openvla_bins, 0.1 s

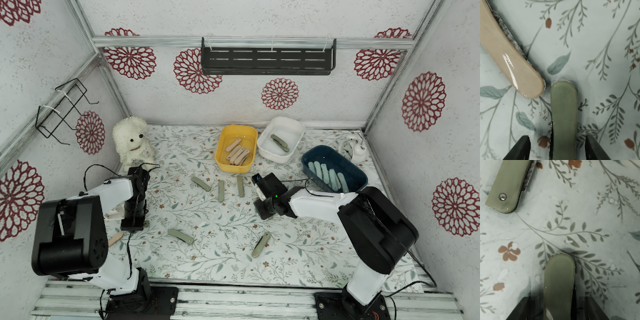R 88 173 863, -21 24 95, 87 -39 30, 46. L -373 227 811, -32 65 69, -15 -76 64, 45. Camera 792, -1 -63 -77

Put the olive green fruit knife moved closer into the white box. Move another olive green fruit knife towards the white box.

127 128 129 128 128 128 123 128 129 129 128 128 128 124
